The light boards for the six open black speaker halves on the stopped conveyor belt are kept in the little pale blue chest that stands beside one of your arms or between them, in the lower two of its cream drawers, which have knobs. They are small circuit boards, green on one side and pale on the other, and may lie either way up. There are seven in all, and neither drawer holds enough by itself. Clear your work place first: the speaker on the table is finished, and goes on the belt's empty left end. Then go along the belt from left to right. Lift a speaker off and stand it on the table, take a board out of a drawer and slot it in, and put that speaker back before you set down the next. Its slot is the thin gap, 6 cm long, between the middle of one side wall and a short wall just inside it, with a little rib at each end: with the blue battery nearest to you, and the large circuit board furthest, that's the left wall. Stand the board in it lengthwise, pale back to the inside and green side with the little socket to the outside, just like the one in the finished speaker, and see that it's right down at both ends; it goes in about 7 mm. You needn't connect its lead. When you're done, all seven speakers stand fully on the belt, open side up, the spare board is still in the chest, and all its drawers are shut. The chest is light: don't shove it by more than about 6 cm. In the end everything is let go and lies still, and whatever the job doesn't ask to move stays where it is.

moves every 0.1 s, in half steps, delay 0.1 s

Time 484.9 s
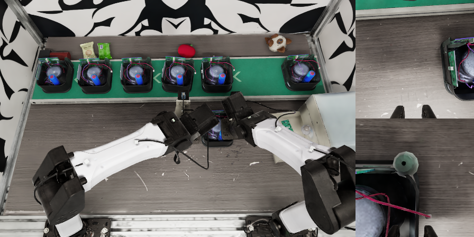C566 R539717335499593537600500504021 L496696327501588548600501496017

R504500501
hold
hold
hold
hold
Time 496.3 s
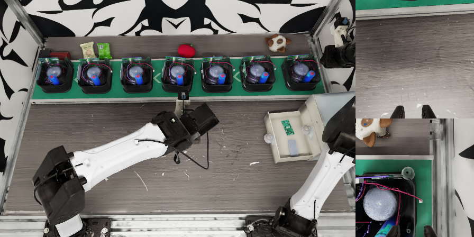C566 R618692387498588548600501502021 L496696327501588548600501496017

R503520500
R503540500498498499500
R503556500
R506552505
R507540511505498497500
R509524515508498496500
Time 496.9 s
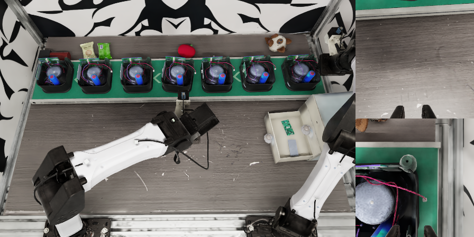C566 R617702385497590544600502503021 L496696327501588548600501496017

R507518514508498496500
R504520511507500498500
R502520510
R502516510
R502510510
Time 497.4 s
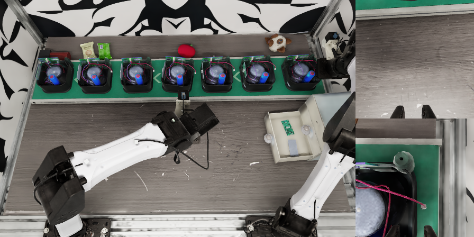C566 R618706386497589546600501503021 L496696327501588548600501496017

R502514507
R501518506
R501516506
R501510506
R501508506
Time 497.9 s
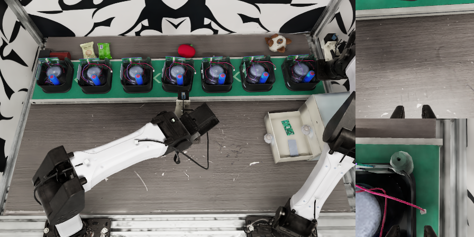C566 R618708386498588547600501503021 L496696327501588548600501496017

R499506504
R499506504
R499506502
R499504502
R499504502
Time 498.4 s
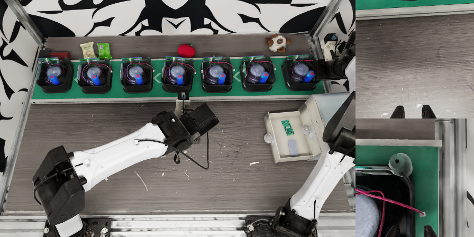C566 R618709387498588547600500503021 L496696327501588548600501496017

hold
hold
hold
hold
hold
R500500500500500500479
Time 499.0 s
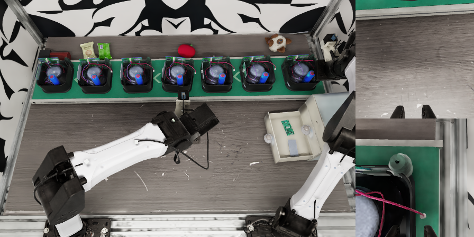C566 R618709387498588548600500504021 L496696327501588548600501496017

R500500500500500500479
R500500500500500500493
hold
R498490499
R498482499
R497464497
R495446496
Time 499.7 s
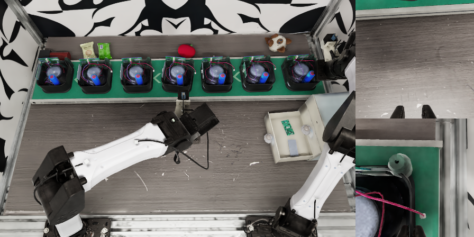C566 R618709387498588548600500504003 L496696327501588548600501496017

R482422488500504500497
R470400483504506498498
R449376471508512496498
R424352454511516496498
R434356470515512494498
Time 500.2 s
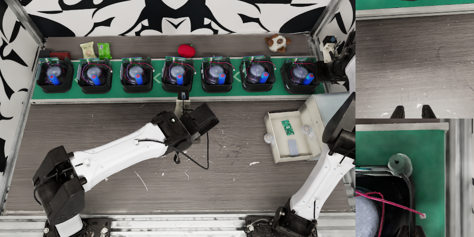C566 R614707381498592540600502500003 L496696327501588548600501496017

R430348471521512494498
R430354469522516495498
R424376454518516497498
R419384454518512497497
R422392459519510495498
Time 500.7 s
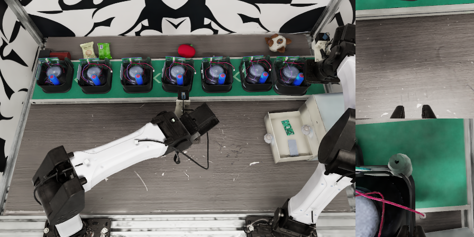C566 R599692371501592540600501495003 L496696327501588548600501496017

R452410476519508495498
R453424472518504497498
R454432465520502498498
R446434453521500496498
R437434451524496496498
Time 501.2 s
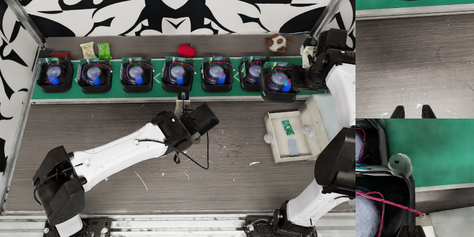C566 R587689361502593537600501494003 L496696327501588548600501496017

R437438456527494496498
R443448459528494497498
R448464465527496496498
R449474471528498497498
R448480475527498499498
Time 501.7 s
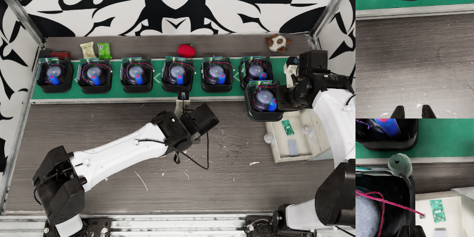C566 R575691346500593537600500501003 L496696327501588548600501496017

R465466495528502500498
R466468501530504498498
R459474503531504500498
R447488493530504498498
R459478500526504500498
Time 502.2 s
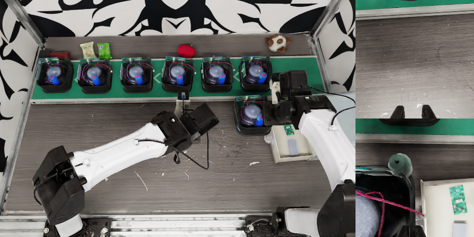C566 R565698337499593537600499504003 L496696327501588548600501496017

R462478505527506502498
R460480508530508501498
R448490497532508503498
R456480503527506504498
R460484508527508504498
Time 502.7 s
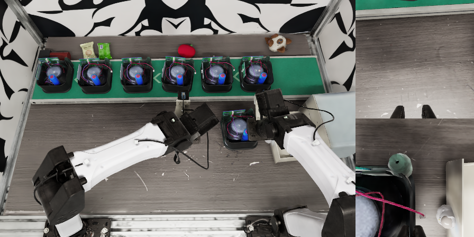C566 R556707329500593536600498507003 L496696327501588548600501496017

R460482517530510504498
R462484515530510504498
R463488516528508507498
R473484527529508508498
R481474536531508507498
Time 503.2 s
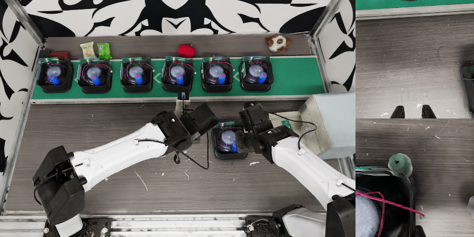C566 R550714323500593536600497507003 L496696327501588548600501496017

R484474541529508506498
R488478540525506505497
R491482536523506503498
R492484535520506504498
R493488531519504502498
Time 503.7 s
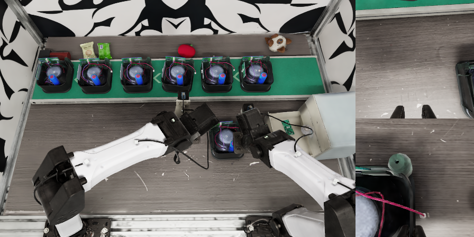C566 R548716324499591541600499505003 L496696327501588548600501496017

R496492527517504501497
R497490523516504500497
R499492520513504500497
R499496517511504499497
R500496513510504498497
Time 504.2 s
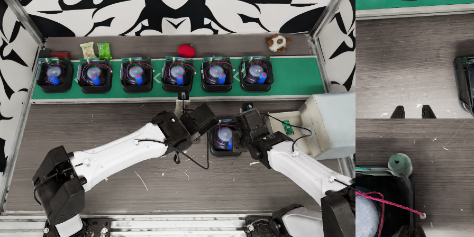C566 R547717327498589545600500504003 L496696327501588548600501496017

R501494511508504499497
R502492507507504498497
R502492507506502499497
R502492507506502499497
R502492507506502499497
R502492507506502499498
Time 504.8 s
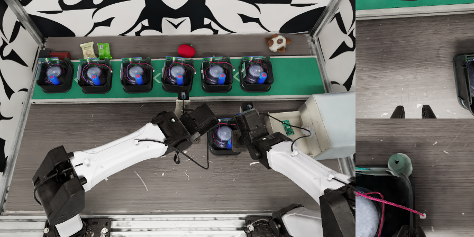C566 R547717328498589546600500504003 L496696327501588548600501496017

R501492506
R502492504
R502492504
R502492504
R502492504
R502494504
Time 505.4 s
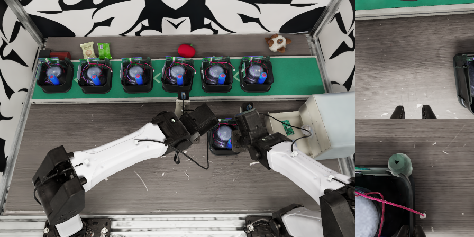C566 R547717328499588547600500503003 L496696327501588548600501496017

R501494506
R501494506
R501494506
R501494506
R501494506
R499494504
R499496504
R497496503
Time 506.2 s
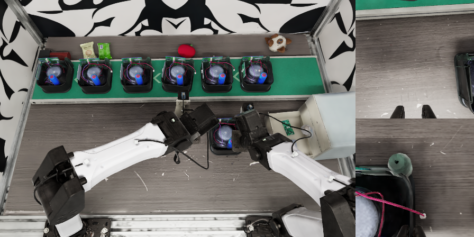C566 R547717328499588548600499503003 L496696327501588548600501496017

R497496503
R497496503
R497496503
R497496503
R497500503 L507500498495506496500
R496504502 L511500496491512492500
R496504502502500501514 L519498492482522488500
R497504503502500501515 L529494490476530483500
R497504500500500500511 L538490485471536479500
R500514490493500499500 L548482482471540476500
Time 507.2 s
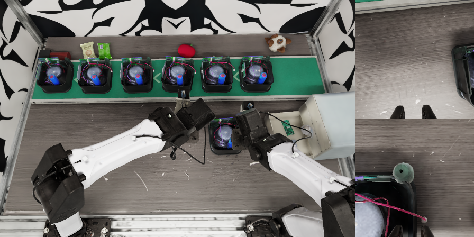C566 R547715330499586551600500503016 L497697327507591540599497489017

R504504483490500497500 L551480479470544473500
R505492481490500497500 L549486475468544476500
R505468481490500497500 L546496473465546476500
R503450484491500498500 L547500474464546478500
R511448480490500497500 L547508471462546480500
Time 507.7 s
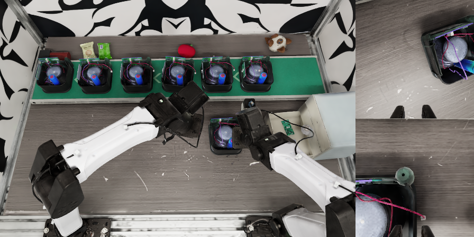C566 R547711330498585553600500503016 L503692326529593521593478470017

R520458472484500495500 L544510469462546480500
R549476460478502489519 L541508466462544480500
R572486453475502487519 L538506466464544481500
R571498452476500488510 L533504470470536483500
R571502452479496491500 L530506470471534484500
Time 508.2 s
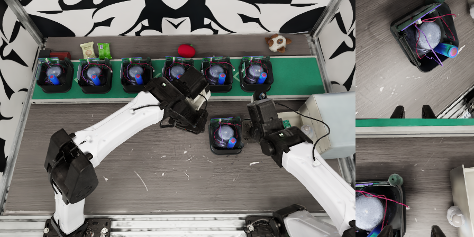C566 R554700329502585553600498499035 L510692325541591497581462456017

R571506457482492493500 L525504469471532484500
R576508461484492495500 L527504473471530484500
R577518462482492493500 L526504475471530484500
R573532464479488494500 L526504472470532483500
R566540466478488495500 L526504472470530483500
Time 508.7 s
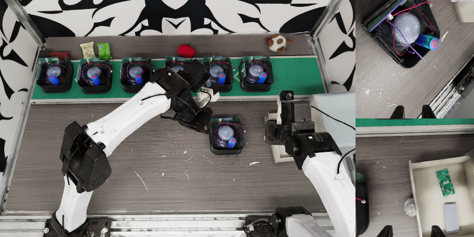C566 R571695327510585552600492494035 L514691323547586479570450449017

R560554464474488497500 L520504472470528486500
R549564465472486500500 L516504471473524488500
R542572467470488502500 L512504473476520491500
R519560474473488504500 L506506474479514494500
R505556478479488506500 L505506478484510495500
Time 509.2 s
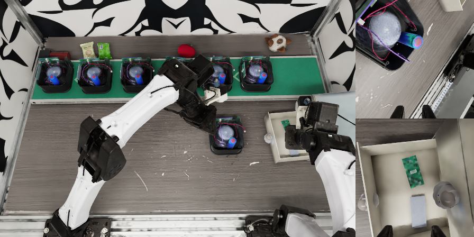C566 R586701323515589543599486495035 L518691322548580465559441445017

R500554482482490506500 L504508483485506496500
R499558479482492509500 L506508487488504495500
R501556477482494509500 L506508489488504495500
R496548479485496509500 L506508492490502497500
R492542481485496509500 L504506495494502498500
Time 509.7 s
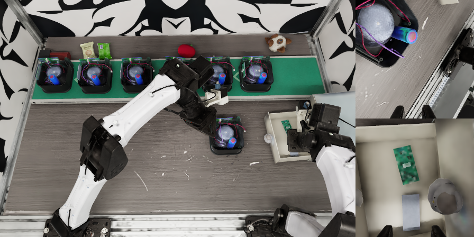C566 R589707322515591539599485498035 L518691320548578460557437447017

R490542481487496510500 L503502497
R490544481487496510500
R491546480487496510500
R490544481487496510500
R488538480490496510500
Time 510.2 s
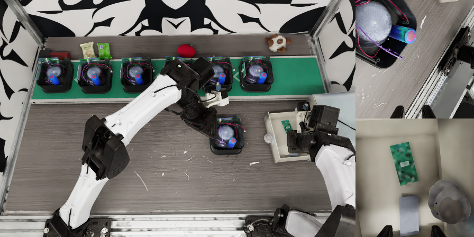C566 R590710322515591538599484499035 L518692320549576458556436448017

R487534481490496510500
R487530481490498510500
R487526481488498511500
R487526481488498511500
R488526480488498511500
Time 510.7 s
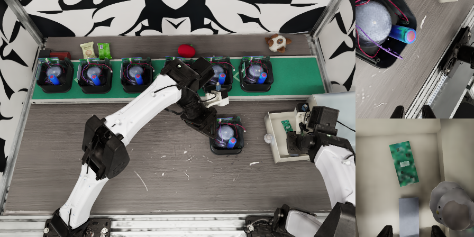C566 R590711322514591538599485499035 L518692320549576458556436448017

R488524480488498508500
R490518484491498505500
R492510488493498505500
R494506492
R497502495
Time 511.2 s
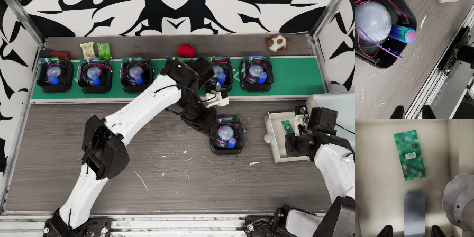C566 R589714320511593535599488501035 L518692320549576458556436448017

hold
hold
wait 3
R502504501
R503508503
R505514504
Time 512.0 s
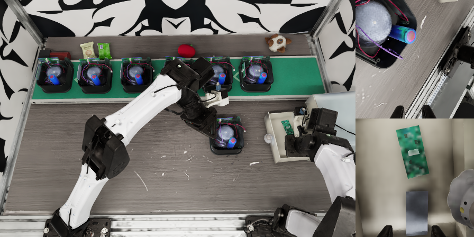C566 R589715319510594533599489501035 L518692320549576458556436448017

R507516511
R508518512
R507516514
R505512512505498497500
R504510514505498497500
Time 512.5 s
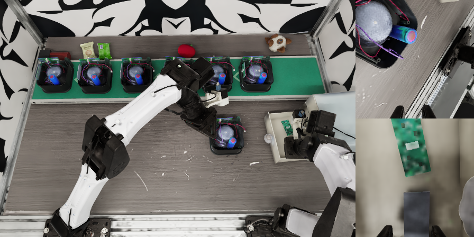C566 R589719319509594531599490501035 L518692320549577458556436448017

R507510514507498498500
R505510512
R507510511
R507508514
R507504514
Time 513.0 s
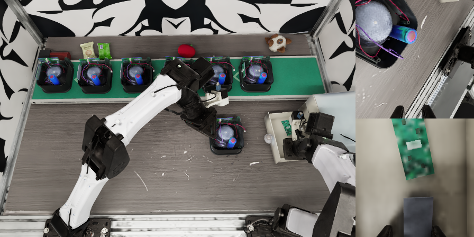C566 R590722319509594533599490502035 L518692320549577458556436448017

R507502511
R506502508
R506502508
R506502508
R506502508
R506502505
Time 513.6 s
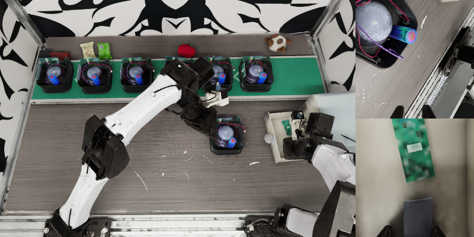C566 R590722320509594533599490502035 L518692320549577458556436448017

R506502505
R506500505503502497488
R506498505503502497488
R506498505500502497493
R505498504
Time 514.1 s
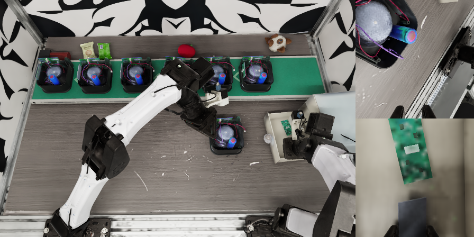C566 R590722320509594534599490502024 L518692320549577458556436448017

R505498504
R505498504
R505498504
R505498504
R505498504
R505498504
R505496504501502498512 L503508497500502500500
R505492504501502498512 L505518494500506500500
R503490503501502498508 L508526491500510500500
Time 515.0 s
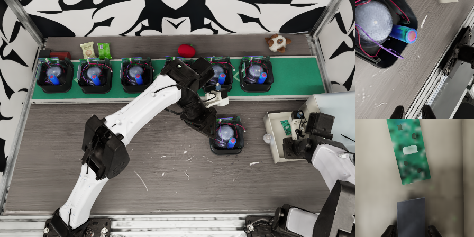C566 R590722320509594534599490502031 L518692320548577458556436448017

R503488503 L511532493500512500500
R502474501 L509530495500510500500
R499462502 L508530496500508500500
R493440502 L507528501
R491420505 L504528501
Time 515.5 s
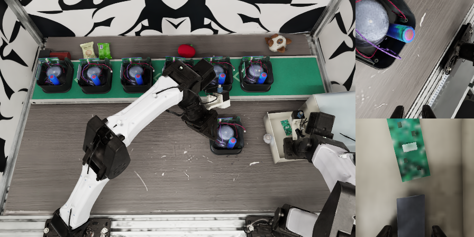C566 R590721319509594533599490502036 L519693318548577457554436446017

R492432504 L504528501
R491446498499506492464 L503528500
R493462489494510485464 L503526500
R499472489496516473485 L502520501
R510474490499522463500 L500510500
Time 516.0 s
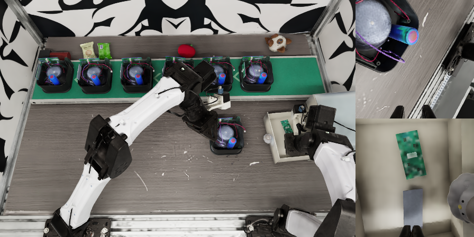C566 R588712320513594533599485502000 L519696319547577456554436445017

R519480492501526457500
R524490489501528457500 L500496500
R529502490501526464500 L500496500
R531510494502522473500 L500496500
R528510500504516480500 L500496500
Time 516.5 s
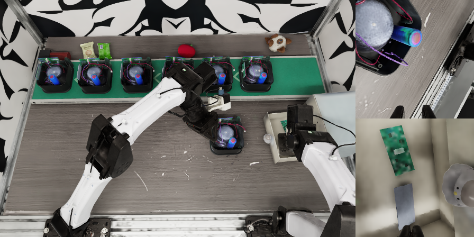C566 R589712319536589528593465494000 L519697319547577456553436445017

R522504505507512485500 L500496500
R516502508506508489500 L500496500
R515504510506506492500 L500496500
R514506509505504494500 L500496500
R512504507504504495500 L500496500
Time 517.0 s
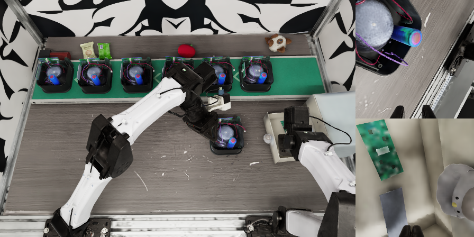C566 R592715319542587527591459490000 L519697319547577456553436445017

R511498506504504495500 L500496500
R509496505 L500496500
R506494502
R507494501
R506494499 L500496500
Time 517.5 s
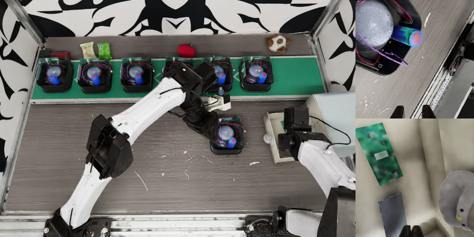C566 R592716320542586528591459489000 L519697319547577456553436445017

R507494498
R506496499
R504496498
hold
hold
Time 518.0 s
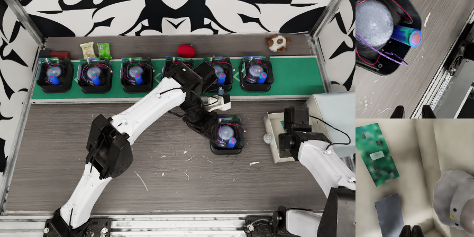C566 R593715320544585528590458488000 L519697319547577456553436445017

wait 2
R497500503
R498502506
R500506510502498501500
R501510514
R503516515
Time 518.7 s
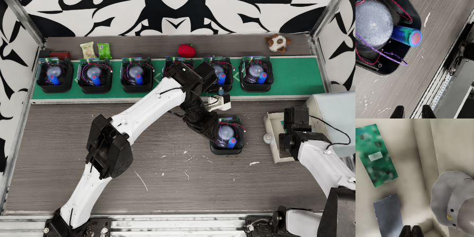C566 R593715320544585528590457488000 L519697319547577456553436445017

R504520511
R502516510
R502516510
R504516511
R504516508
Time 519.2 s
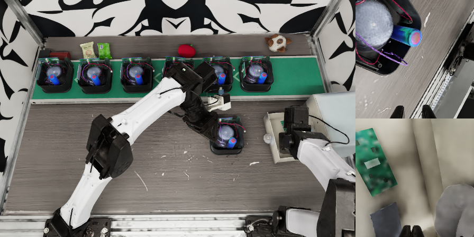C566 R594718322545585528589457487000 L519697319547577456553436445017

R502516507499494502500
R499514507499494502500
R498512506497494503500
R496510507497494503500
R496508505
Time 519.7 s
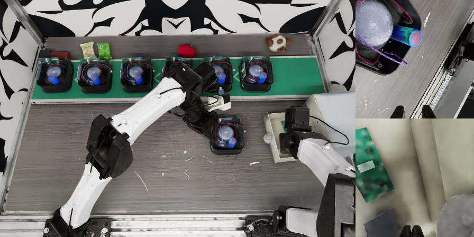C566 R596719322545585528589457487000 L519697319547577456553436445017

R495508506
R493506505
R493508505
R495506503
R496504505
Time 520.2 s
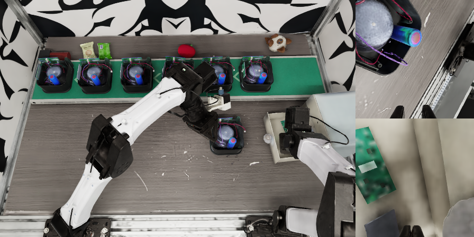C566 R595720323544585528590457489000 L519697319547577456553436445017

hold
hold
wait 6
R497498500499502502500
R496498499496504505500
R488500498491506514500
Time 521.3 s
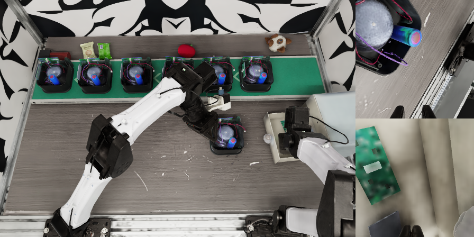C566 R595721323543586528590458490000 L519697319547577456553436445017

R483502496486508520500
R476504491483510524500
R471508484480510528500
R474508478481510526500
R477508478482508522500
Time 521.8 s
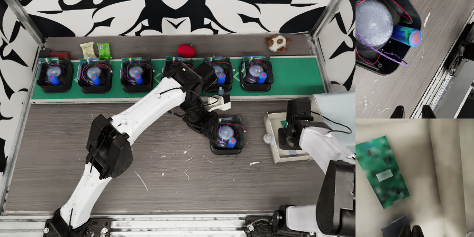C566 R592720325534592521594467489000 L519697319547577456553436445017

R479498478487506515500
R481486482491504511500
R480478481496498515500
R477468481502492520500
R476466483510482529540
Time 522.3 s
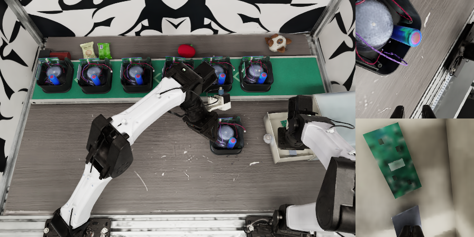C566 R590720323526595516596475489000 L519697319547577456553436445017

R473468483513476534540
R471482482512474533526
R464494478506472531500
R467502481501478521500
R473502483500484513500
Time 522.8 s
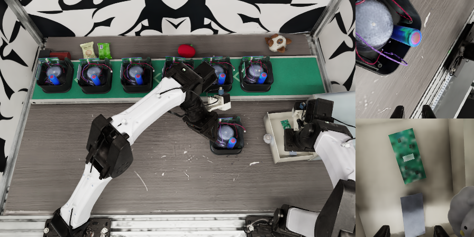C566 R588714322509596526600492497040 L519697319547577456553436445017

R479502485498490509500
R484502485498494506500
R487500487499496504500
R489500485
R490500487
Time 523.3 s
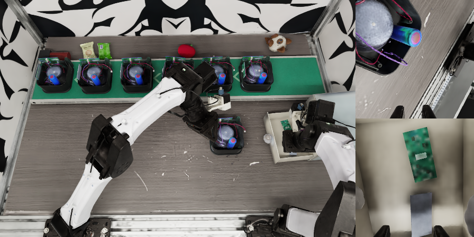C566 R586715321504596526600495501040 L519697319547577456553436445017

R494502492
R495502496
hold
hold
hold
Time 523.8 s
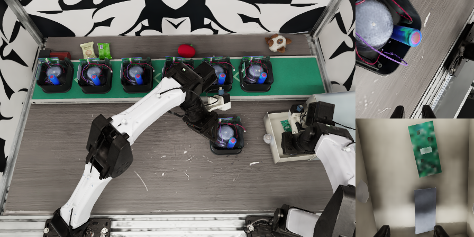C566 R585715320503597526600496502040 L519697319547577456553436445017

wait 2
R501482498500498500500 L495496503496494502500
R500466497498496499500 L488492508492488504500
R497454500495486496477 L477484515482476506500
R497444510495476493477 L469478519475466508500
R496454515492464488487 L458472525470458509500
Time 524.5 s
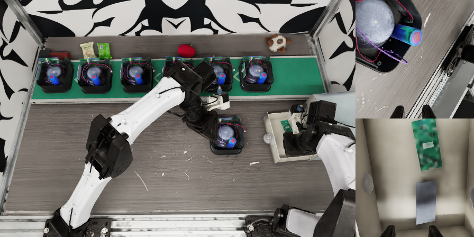C566 R585711319502597524600496505024 L519696319548576456557435450017

R493470512486454486500 L454476527466456511500
R492484509480450484500 L455480523463456511500
R496490507478450482500 L459484518460456511500
R498490509480448481500 L459486515459456513500
R498486509482448480500 L459484515460454511500
